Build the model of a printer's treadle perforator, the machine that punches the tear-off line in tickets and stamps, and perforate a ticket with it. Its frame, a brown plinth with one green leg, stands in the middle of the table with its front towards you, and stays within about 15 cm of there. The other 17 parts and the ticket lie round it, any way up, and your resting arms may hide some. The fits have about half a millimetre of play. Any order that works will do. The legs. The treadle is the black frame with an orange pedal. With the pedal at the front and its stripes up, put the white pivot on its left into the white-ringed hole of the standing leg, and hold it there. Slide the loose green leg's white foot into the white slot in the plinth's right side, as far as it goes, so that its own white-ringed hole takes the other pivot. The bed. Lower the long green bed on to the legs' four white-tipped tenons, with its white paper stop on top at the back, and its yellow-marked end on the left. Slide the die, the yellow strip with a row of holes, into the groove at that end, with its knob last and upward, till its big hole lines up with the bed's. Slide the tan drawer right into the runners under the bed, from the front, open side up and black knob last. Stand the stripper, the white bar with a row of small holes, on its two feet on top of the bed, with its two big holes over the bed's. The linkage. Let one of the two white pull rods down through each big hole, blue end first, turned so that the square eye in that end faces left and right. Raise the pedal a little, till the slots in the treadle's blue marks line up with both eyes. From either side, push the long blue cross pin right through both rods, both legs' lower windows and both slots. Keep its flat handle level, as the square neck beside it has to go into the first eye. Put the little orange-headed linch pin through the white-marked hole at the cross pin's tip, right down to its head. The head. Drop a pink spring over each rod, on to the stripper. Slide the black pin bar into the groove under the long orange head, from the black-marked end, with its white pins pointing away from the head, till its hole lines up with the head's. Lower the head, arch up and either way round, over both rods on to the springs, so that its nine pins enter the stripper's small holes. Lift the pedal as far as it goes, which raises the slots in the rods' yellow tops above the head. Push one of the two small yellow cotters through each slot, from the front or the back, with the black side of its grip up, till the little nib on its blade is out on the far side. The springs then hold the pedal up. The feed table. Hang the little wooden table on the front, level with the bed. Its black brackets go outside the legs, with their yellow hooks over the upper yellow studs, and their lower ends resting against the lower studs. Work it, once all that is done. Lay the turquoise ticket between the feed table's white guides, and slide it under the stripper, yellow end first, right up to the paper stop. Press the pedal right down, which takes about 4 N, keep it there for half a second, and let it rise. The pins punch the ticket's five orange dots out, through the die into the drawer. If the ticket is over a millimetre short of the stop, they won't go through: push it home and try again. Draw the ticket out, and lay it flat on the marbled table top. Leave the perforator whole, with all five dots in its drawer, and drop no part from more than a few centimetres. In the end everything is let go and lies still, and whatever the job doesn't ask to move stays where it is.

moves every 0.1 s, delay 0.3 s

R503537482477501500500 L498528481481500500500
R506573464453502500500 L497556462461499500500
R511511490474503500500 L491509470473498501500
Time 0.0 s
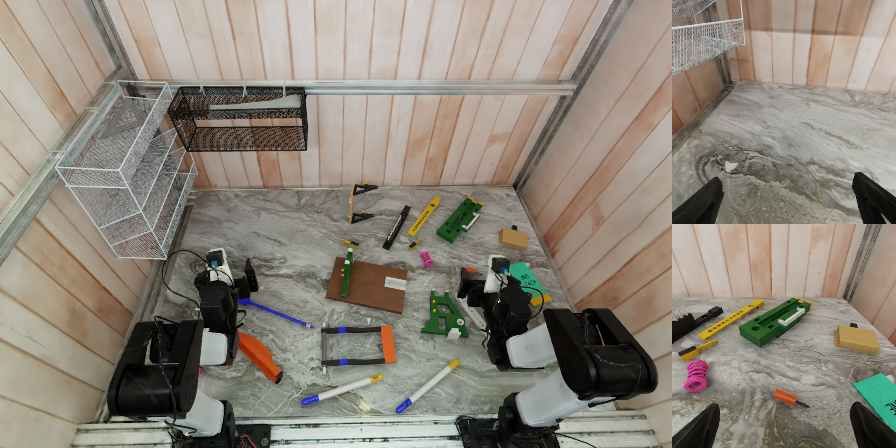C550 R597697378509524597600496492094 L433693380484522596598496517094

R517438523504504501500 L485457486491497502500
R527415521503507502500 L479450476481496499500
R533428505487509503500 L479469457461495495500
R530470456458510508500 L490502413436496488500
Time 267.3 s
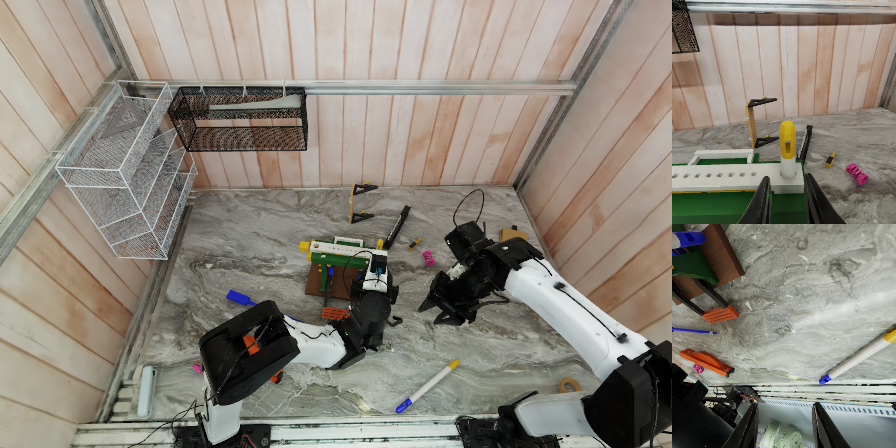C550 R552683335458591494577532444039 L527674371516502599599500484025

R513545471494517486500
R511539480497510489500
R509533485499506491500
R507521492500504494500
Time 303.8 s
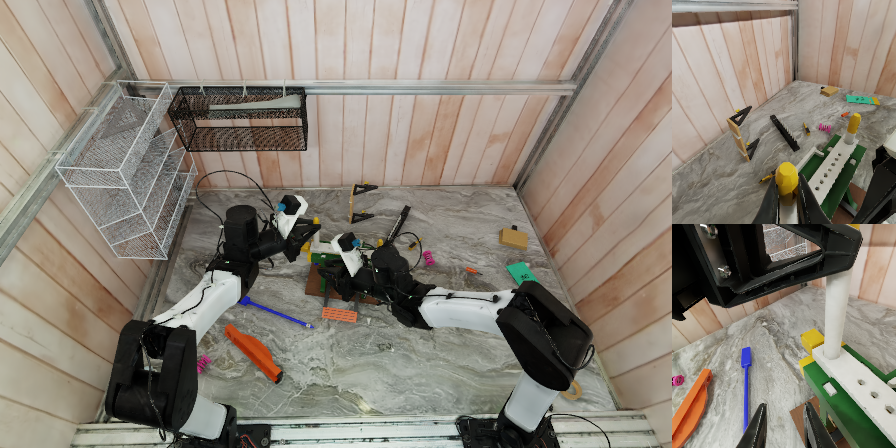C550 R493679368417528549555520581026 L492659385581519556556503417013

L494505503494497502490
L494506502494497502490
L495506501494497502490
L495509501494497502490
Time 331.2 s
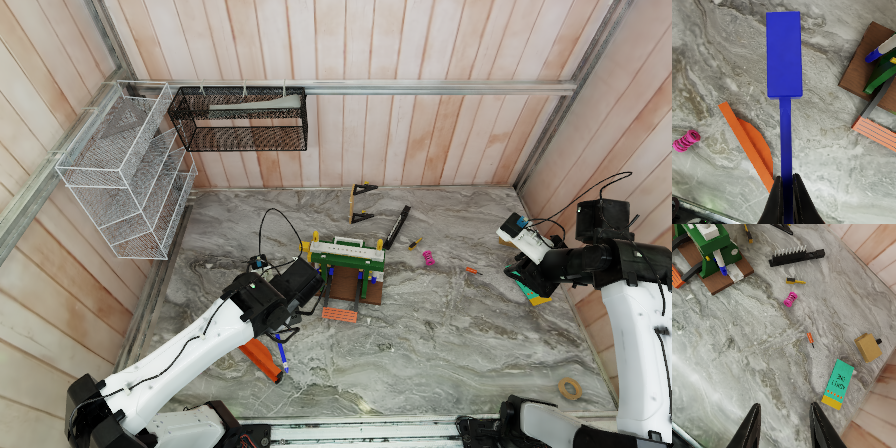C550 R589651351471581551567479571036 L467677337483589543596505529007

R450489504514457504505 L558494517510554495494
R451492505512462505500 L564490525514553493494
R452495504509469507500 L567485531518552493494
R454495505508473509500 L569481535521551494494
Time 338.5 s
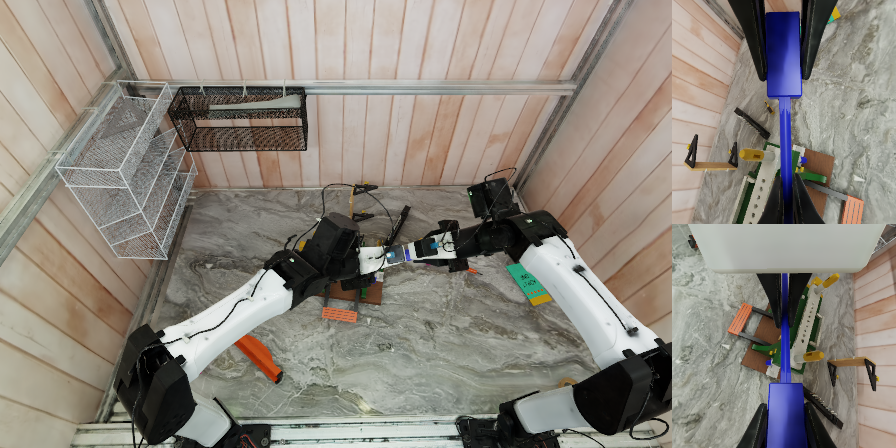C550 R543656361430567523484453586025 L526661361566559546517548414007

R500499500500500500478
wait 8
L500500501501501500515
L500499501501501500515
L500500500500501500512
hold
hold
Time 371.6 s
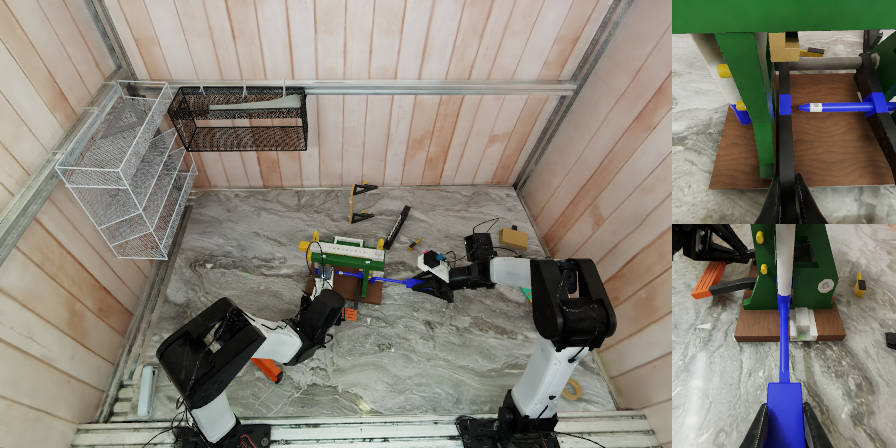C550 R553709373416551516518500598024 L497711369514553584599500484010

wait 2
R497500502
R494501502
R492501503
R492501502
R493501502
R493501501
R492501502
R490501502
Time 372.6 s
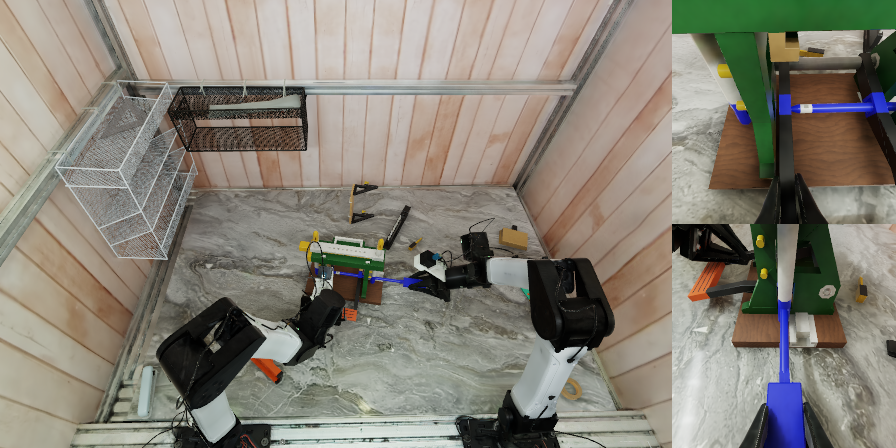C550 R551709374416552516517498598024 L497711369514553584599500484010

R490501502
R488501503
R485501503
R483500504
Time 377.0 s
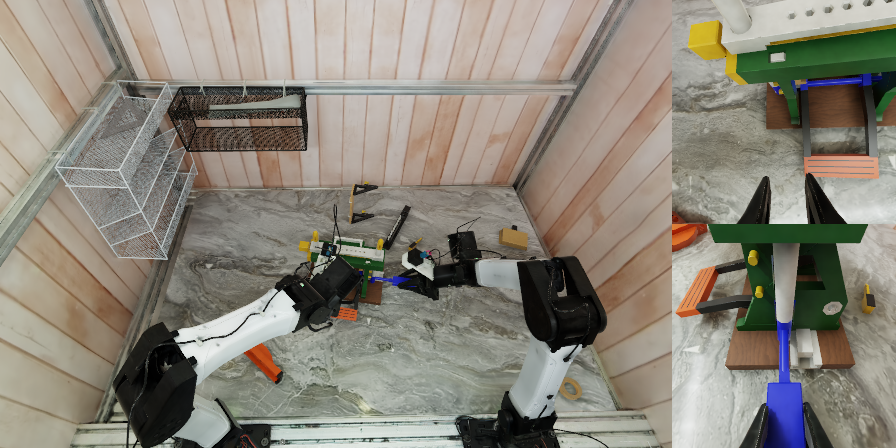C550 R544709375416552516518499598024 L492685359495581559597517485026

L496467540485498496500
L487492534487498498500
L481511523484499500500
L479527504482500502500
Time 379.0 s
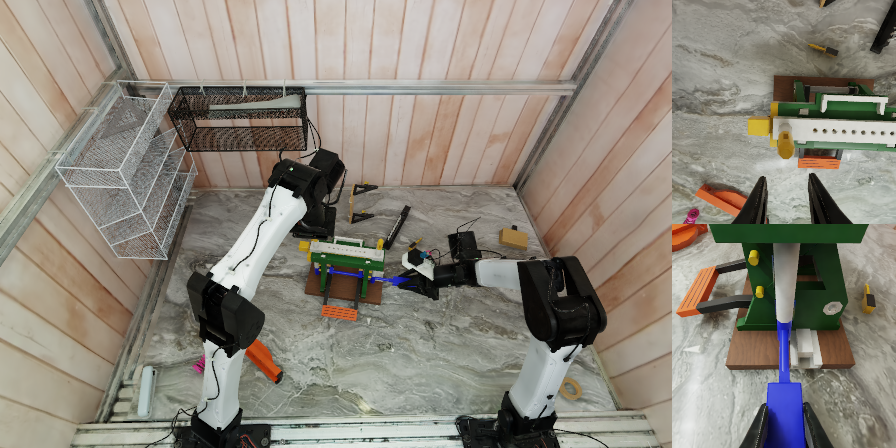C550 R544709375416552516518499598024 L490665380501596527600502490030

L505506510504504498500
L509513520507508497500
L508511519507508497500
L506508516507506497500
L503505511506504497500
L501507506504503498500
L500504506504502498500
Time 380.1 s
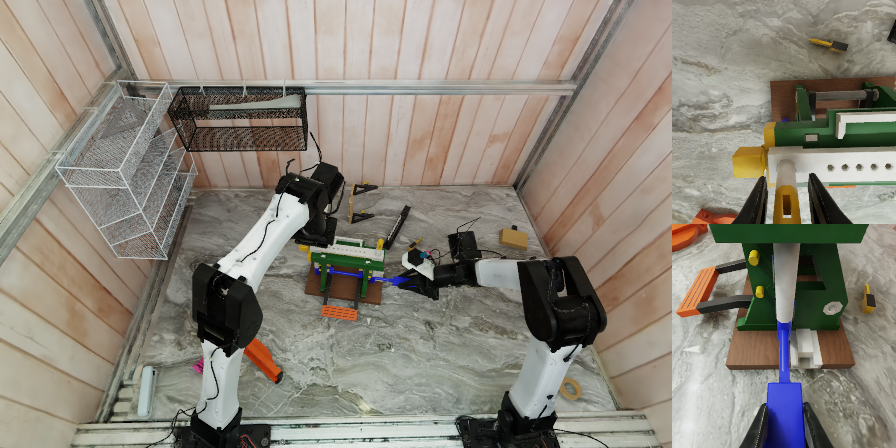C550 R544709375416552516518499598024 L490678384501597525598503483030

L500496500503500498500
L499499499502500499500
L499500499
hold
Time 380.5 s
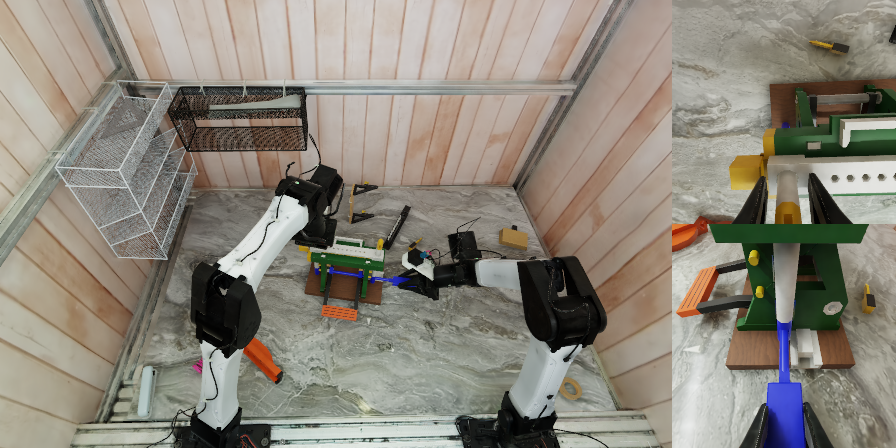C550 R544709375416552516518499598024 L490680385502597526598503482030

hold
hold
hold
hold
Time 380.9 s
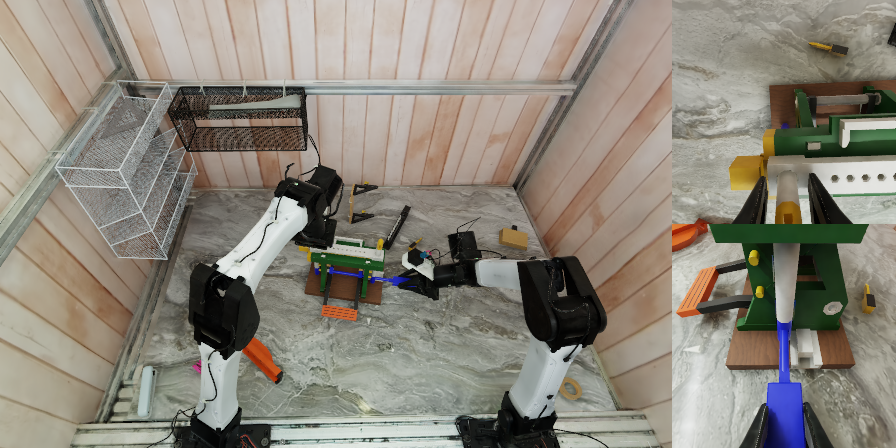C550 R544709375416552516518499598024 L490680385502596527598503482030

hold
hold
hold
L499500499499500501495
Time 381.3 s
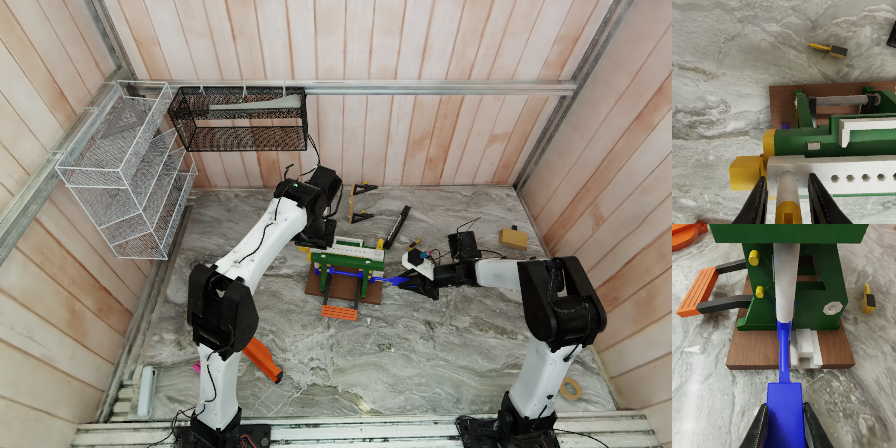C550 R544709375416552516518499598024 L490680385503596528598502482030

L499500499499500501495
L499500499499500501495
L499500499499500501495
L499500499499500501495
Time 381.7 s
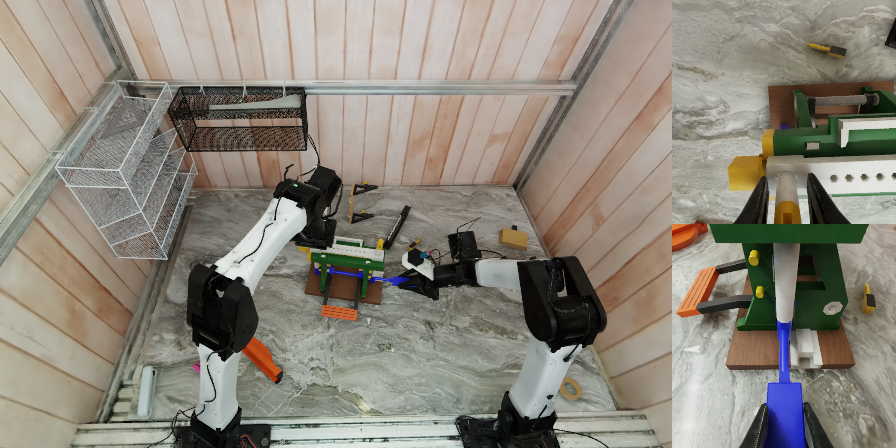C550 R544709375416552516518499598024 L490680385503596528598502482027

L499500499499500501495
L499500499500500501495
hold
hold
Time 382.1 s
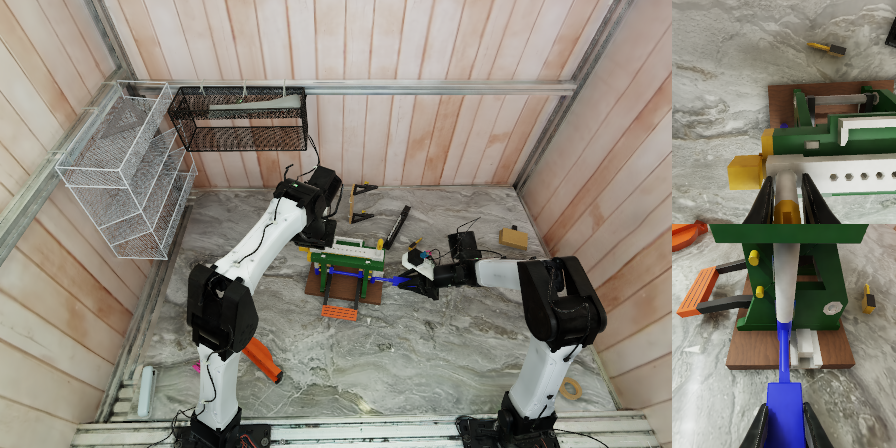C550 R544709375416552516518499598024 L490680385503596527598502482020

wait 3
L500500502500500500495
L501500501500500500495
L501500501500500500495
L500500501500500500495
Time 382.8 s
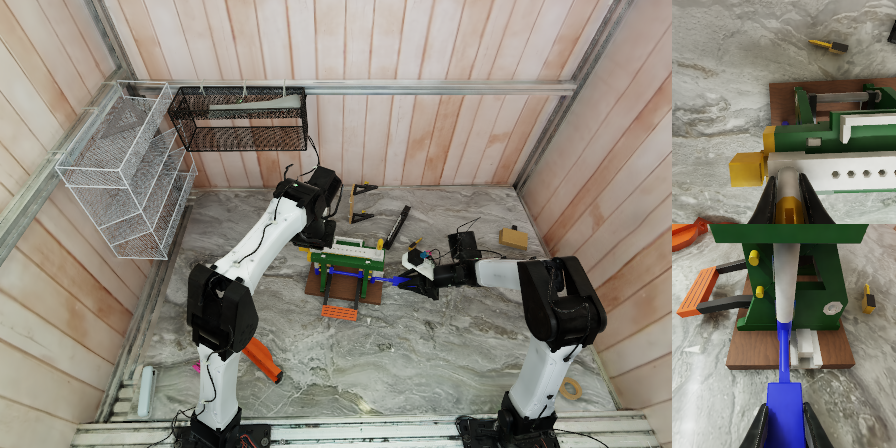C550 R544709375416552516518499598024 L490680384503596527598502482015

L500500501500500500495
L500500501500500500509
hold
hold
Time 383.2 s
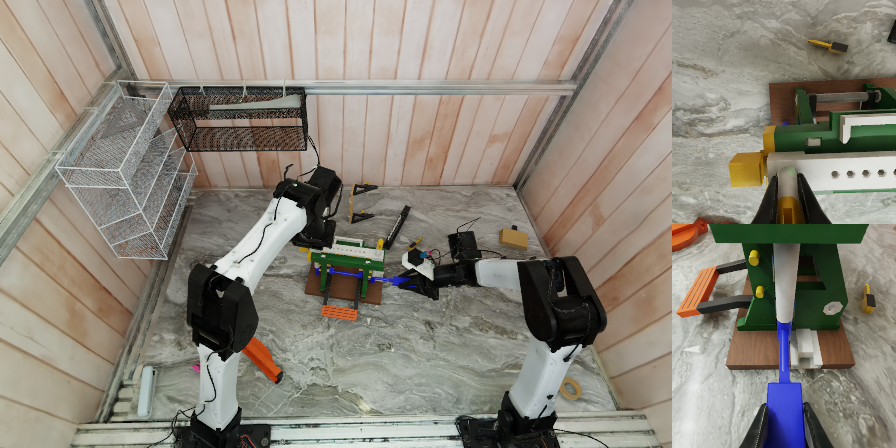C550 R544709375416552516518499598024 L490680384503596527598502482013

hold
hold
hold
R499500500
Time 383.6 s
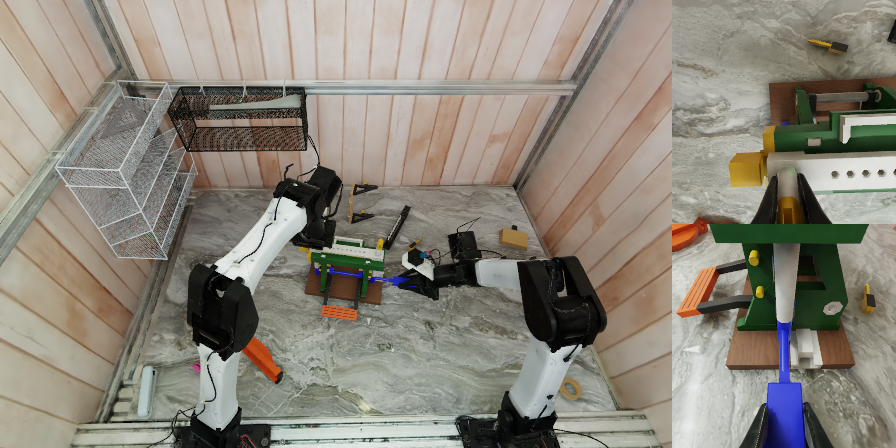C550 R544709375416552516518499598024 L490680384503596526598502482013

R498499501
R498499501499501499490
R498499502499501498490
R498500502
R498500502
R498499502
R498499502
R498500502
R498499502
R498500502
R499500502
R500500502
R501500502
R501500502
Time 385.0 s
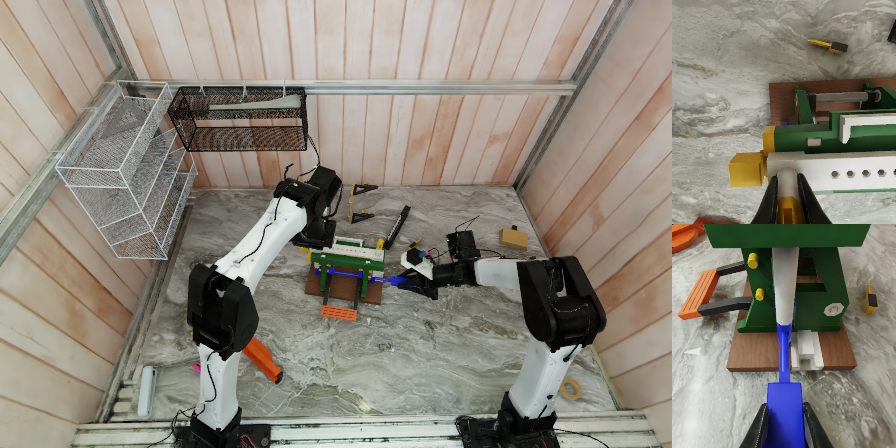C550 R544709375416552515518501598024 L490680384503596526598502482013

R502500502
R502500502
R499500502
R497500502
R496501502
R496501502
R495501502
R495501502
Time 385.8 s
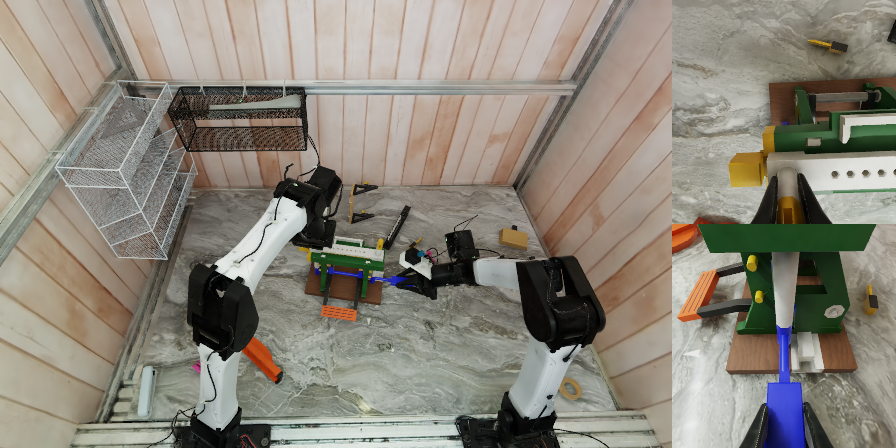C550 R543709375417553515518500598024 L490680384503596526598502482013

R494501502
R494501503
R493501503
R492501503
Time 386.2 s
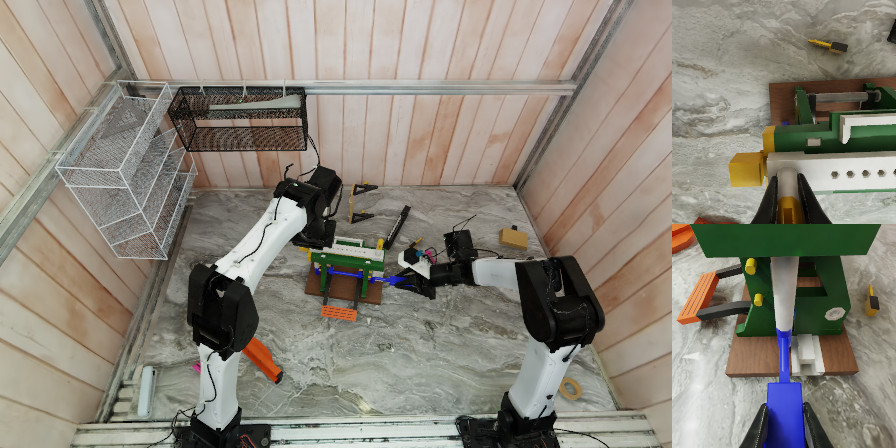C550 R542709375417553515518501598024 L490680384503596526598502482013

R491501503
R490501503
R489501504
R489501504
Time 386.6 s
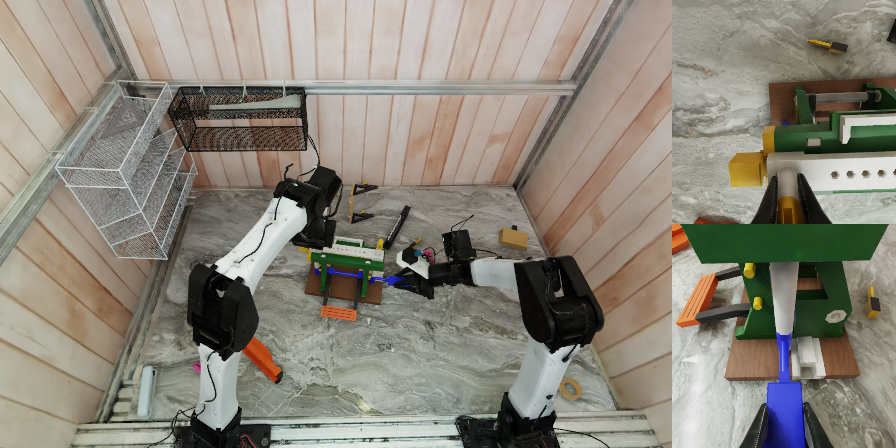C550 R541709375417553515519501598024 L490680384503596526598502482013

R492501504
R494502503
R495502503
R496502503
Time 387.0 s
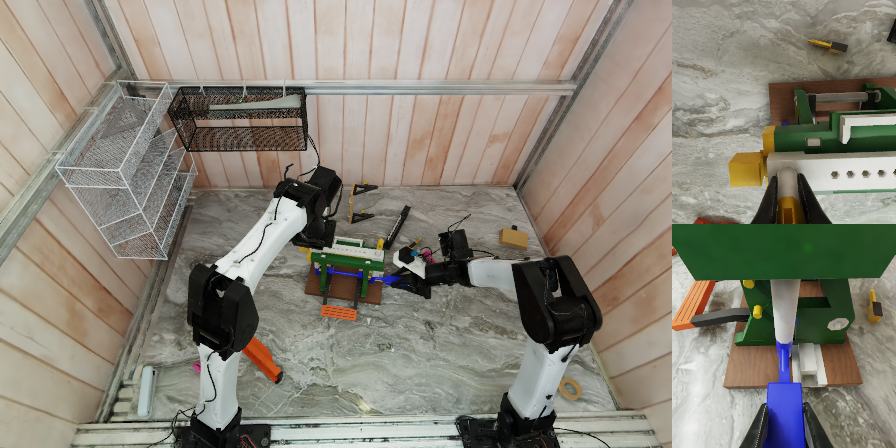C550 R539709375417554516519501598024 L490680384503596526598502482013

R496502503
R496502503
R496502503
R497502503
R498501503
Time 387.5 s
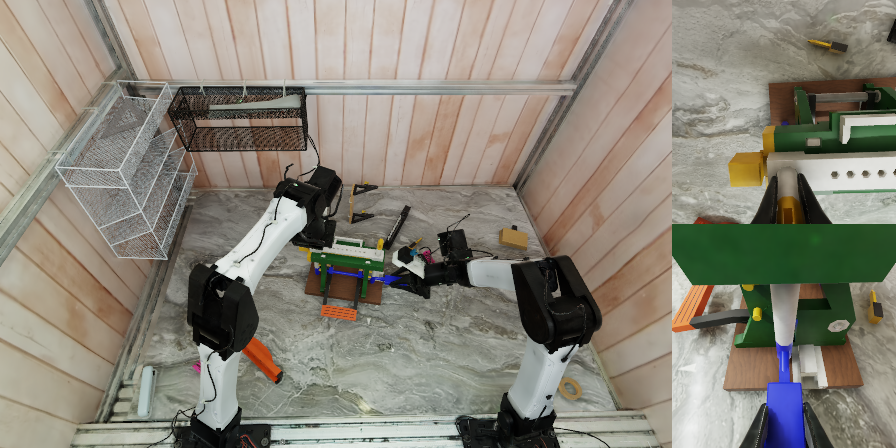C550 R539709375417554516519501598024 L490680384503596526598502482013

R499501502
hold
R502501500
R503501500
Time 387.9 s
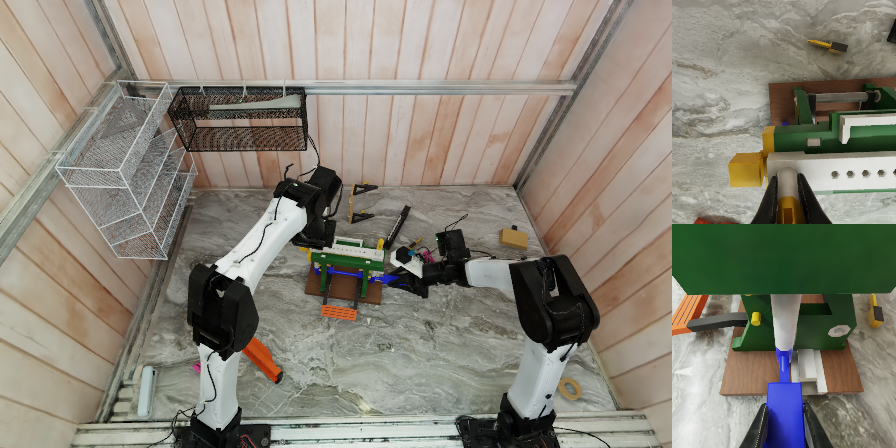C550 R538709376417553516518499598024 L490680384503596526598502482013

R503501500
R503501500
R503501500
R503501500
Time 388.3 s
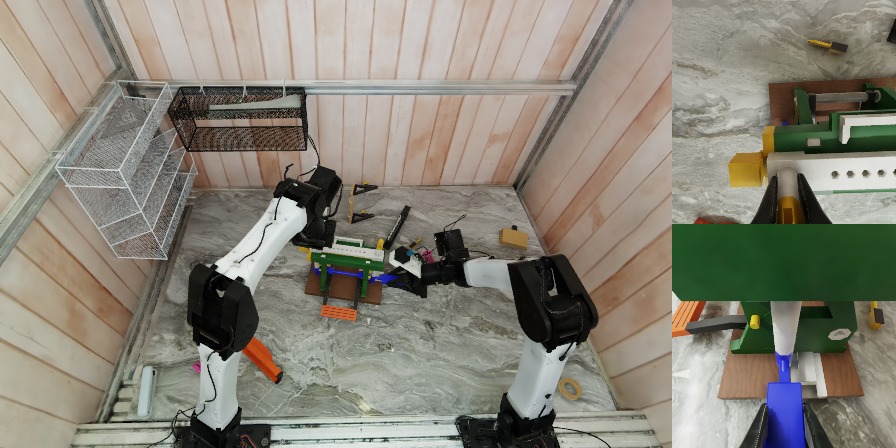C550 R537709376417553516518499598024 L490680384503596526598502482013

R502501499
R501501499
R500500499
R498500500
R497500500
R497501499
R498501501
R498501502
R497501502
R497500503
R497499502
R496499502
R494499502
R491499502
R490499503
R489500503
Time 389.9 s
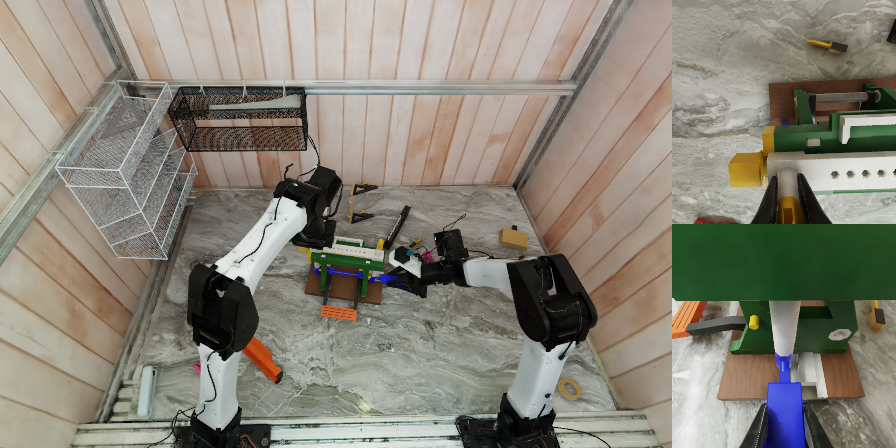C550 R537709376417553516518500598024 L490680384503596526598502482013

R491500503
R494499502
R496500502
R496500502
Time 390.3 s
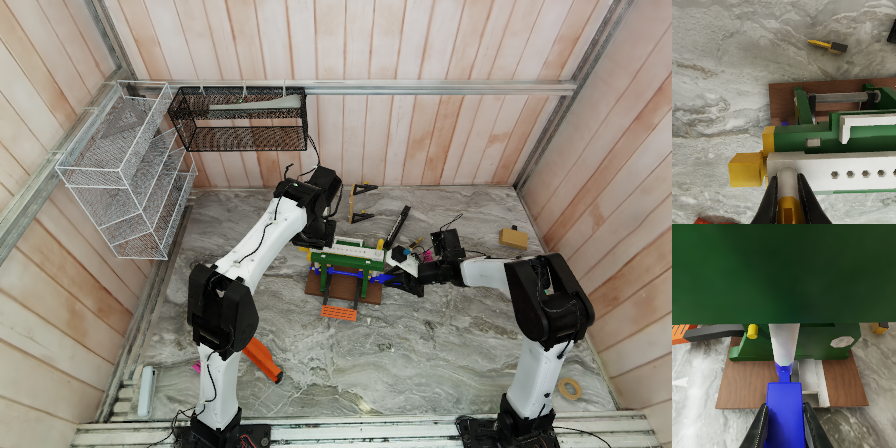C550 R535709377417553515518500598024 L490680384503596526598502482013

R496500502
R497500502
R497500502
R499500502
R500500501
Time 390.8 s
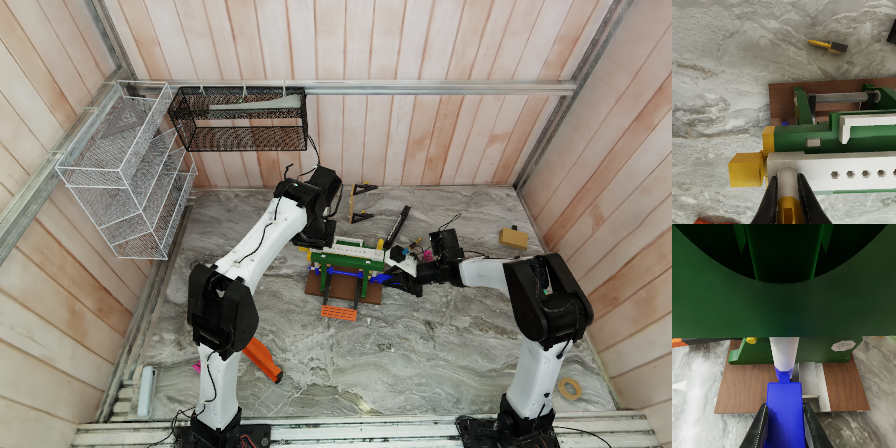C550 R534709377417553515518500598024 L490680384503596526598502482013

hold
hold
R500500501
R499500500
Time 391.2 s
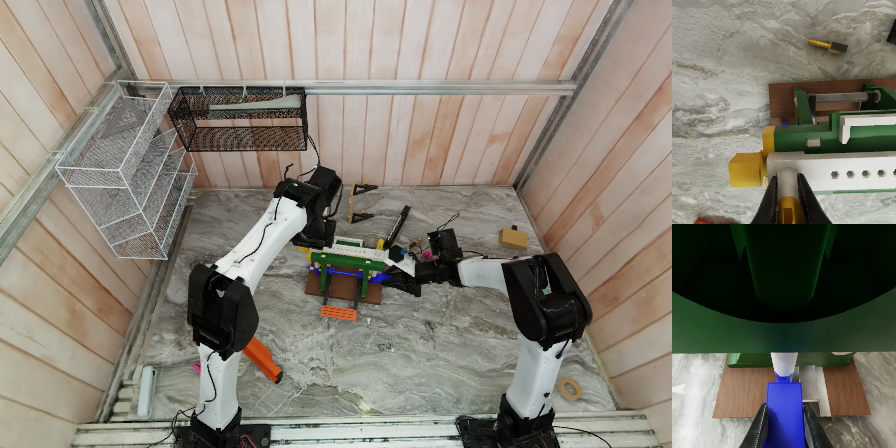C550 R533709377417553515518500598024 L490680384503596526598502482013

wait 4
R499500500500500500514 L500500500500500500514
R499501500500500500514 L500500500500500500514
R500500500500500500513 L501500499500500499508
L504500497
R499500498 L505501497
R499500498 L504501496
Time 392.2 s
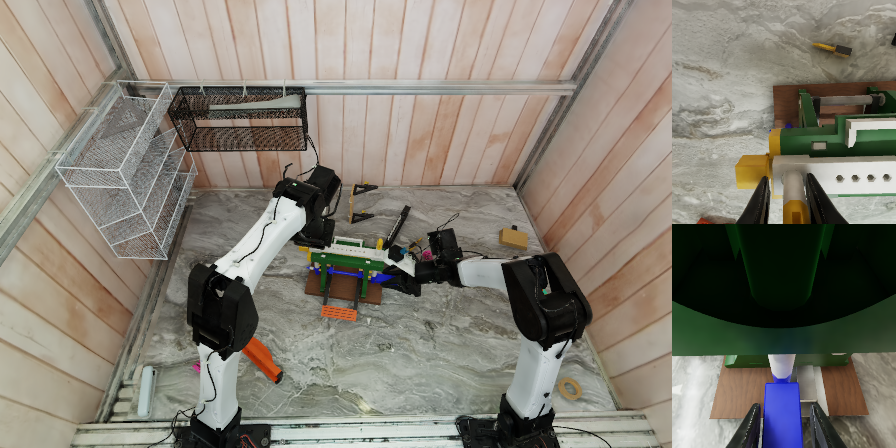C550 R533709378417554516519499598036 L489680385501596528598503483026

R500504493497498499500 L503501494498501499500
R502507489494498498500 L501502492497501500500
R511499490495499499500 L501493490497501500500
R520490493497499500500 L501485487497501500500
R525485495499500500500 L501476488
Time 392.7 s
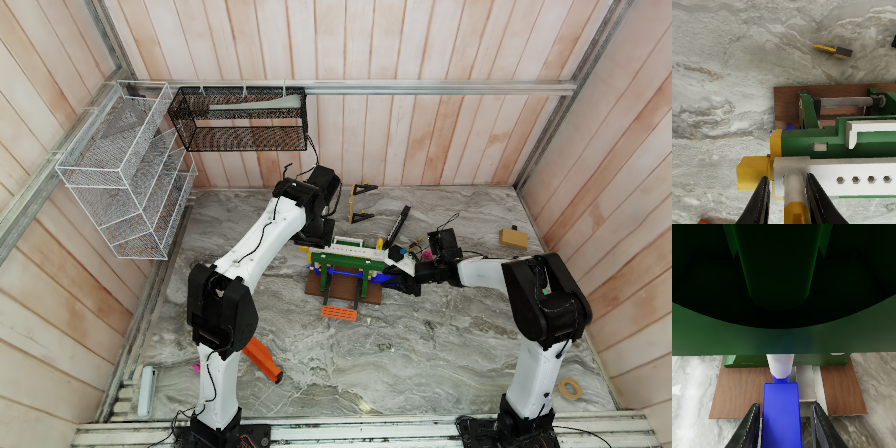C550 R533709377417554516519500598037 L489680386502596528598503483026

R528480496501500500500 L503470490500501499500
R524478495501499501500 L503479491
R519480492500498500500 L501493490
R518485489496498499500 L500501490496500501500
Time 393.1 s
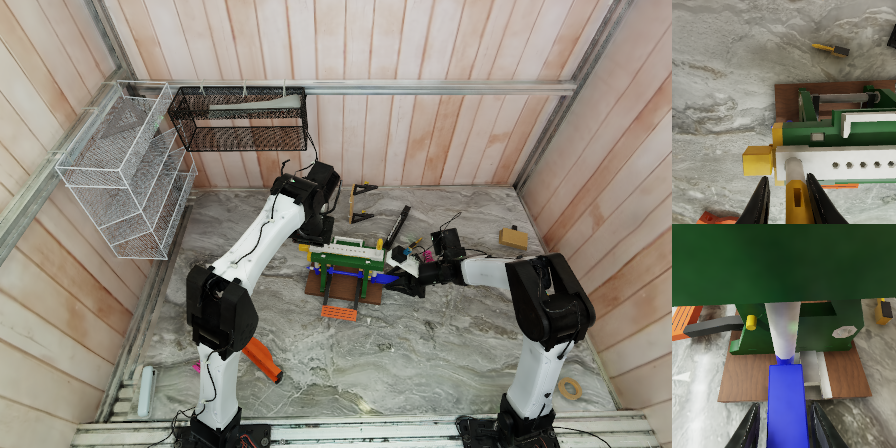C550 R537710376419556515520503598037 L488675385502596529598503483027

R519489486493499498500 L501501493497500500500
R526493482488501493500 L502500494
R532498478484503489500 L502500494
R547504477482505478500 L502500495
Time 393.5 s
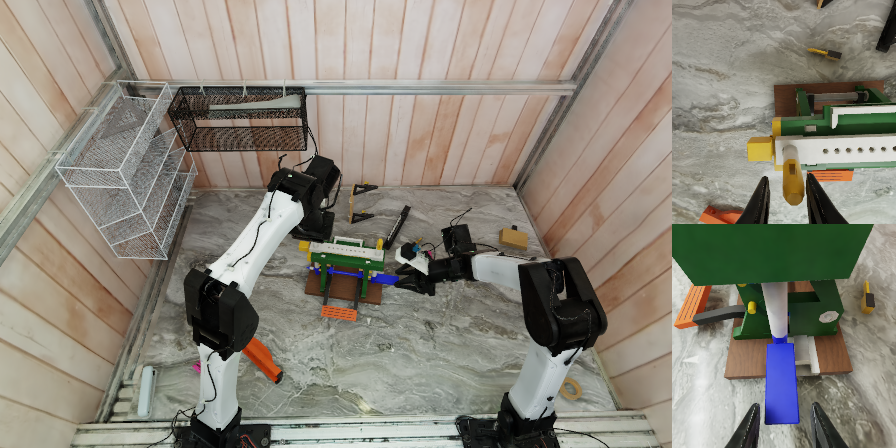C550 R543707376420559515521503598037 L489672384502596529598503482027

R561511476480507468500 L502500497
R575507481480506461500
R584501485480505457500
R587493496483504457500
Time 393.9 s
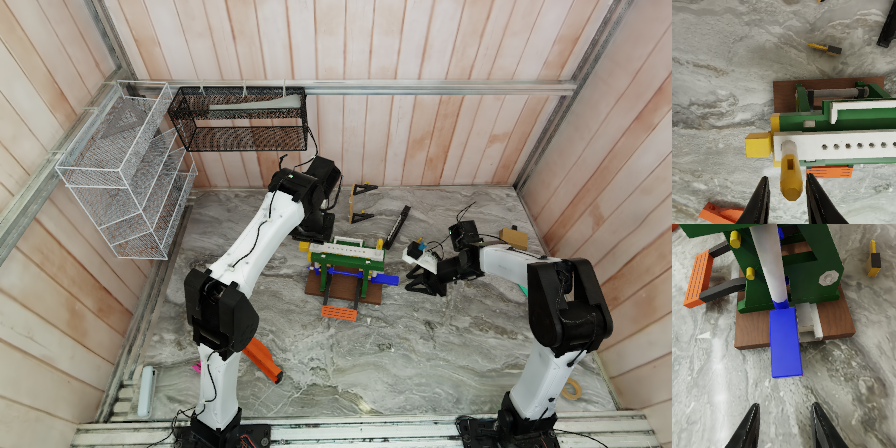C550 R551708373430570510526513596037 L489672383502596527598503482027

R588494502484503458500
R581498513489503463500
R574498523494504467500
R557501514493503477500
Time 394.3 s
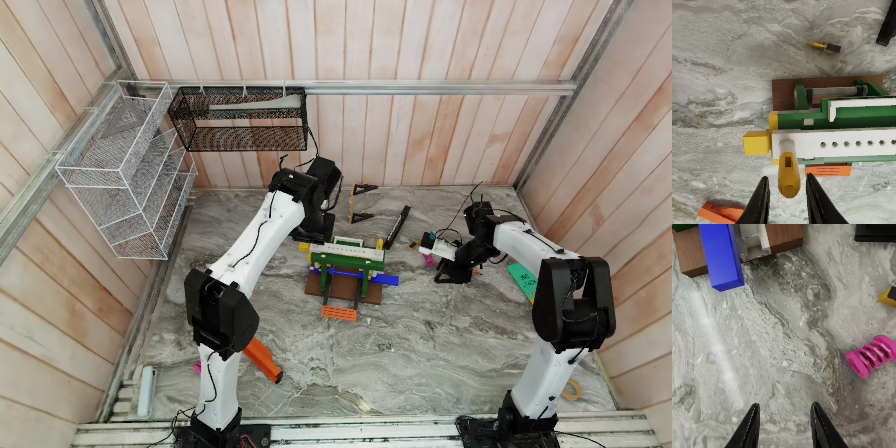C550 R573705379462592508539508592037 L489672382502596527598502482027

R542503502491502486500
R535508491490501490500
R533511487490501490500
R525509486492500493500
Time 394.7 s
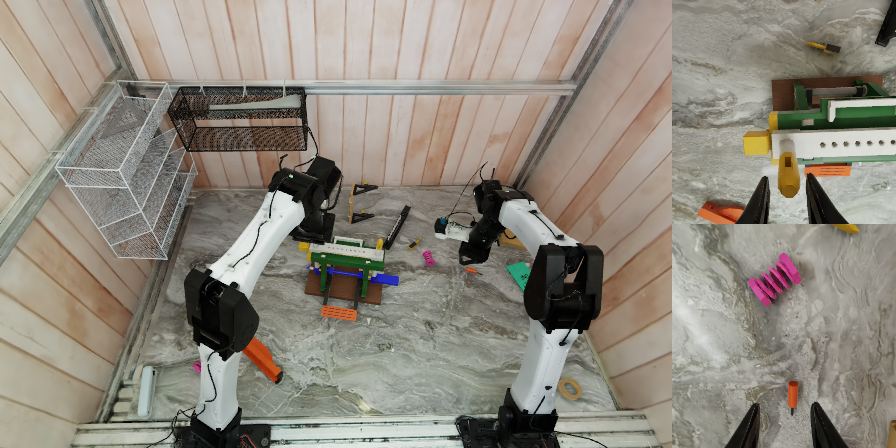C550 R591703391491599510545495589037 L489672382503596527598502482027

R518506487493500495500
R512503488494499498500
R509503488494499499500
R508503488494499500500
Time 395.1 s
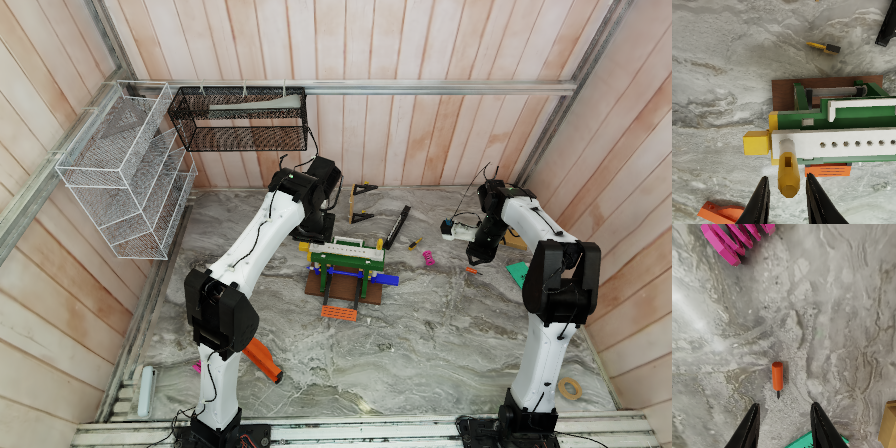C550 R598705391500600506547495588037 L489672382503596527598502482027

R508502488494499500500
R507502489495499500500
R504501492496499500500
R501501495
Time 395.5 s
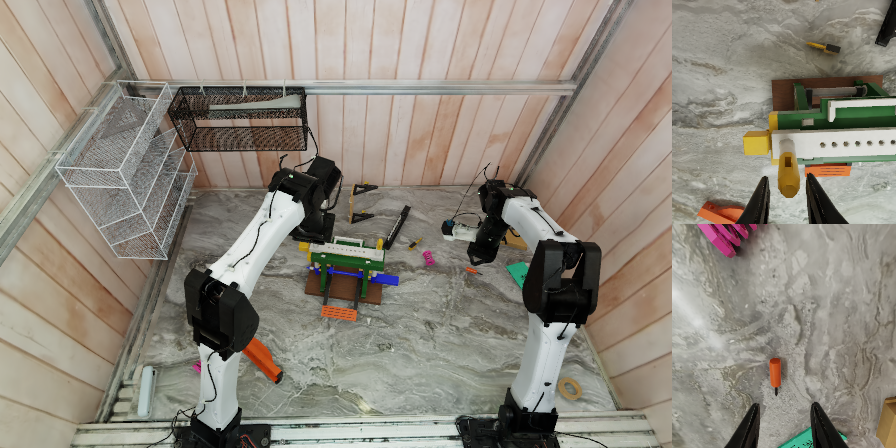C550 R599705391501600505546495588037 L489672382503596527598502482027

R499501497
hold
hold
hold
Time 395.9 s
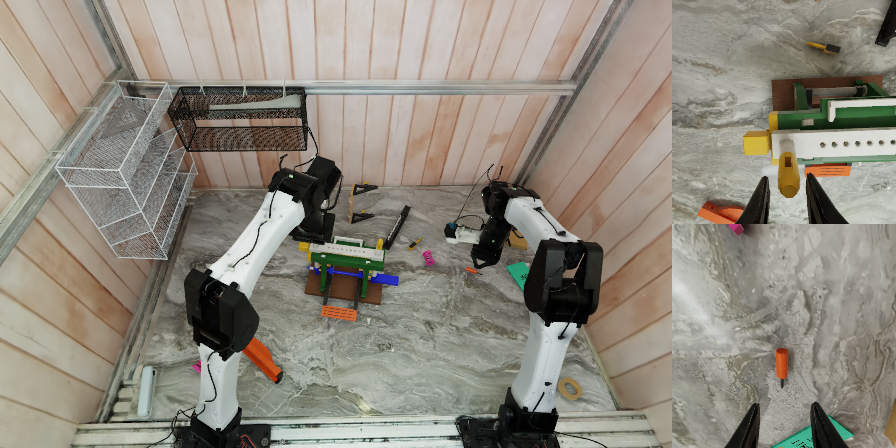C550 R601706388501600501546498589037 L489672382503596527598502482027

R500510504502501499500
R500517507503501499500
R500522507504501498500
R501523505503500499500
R501520504
R500517503501501500500
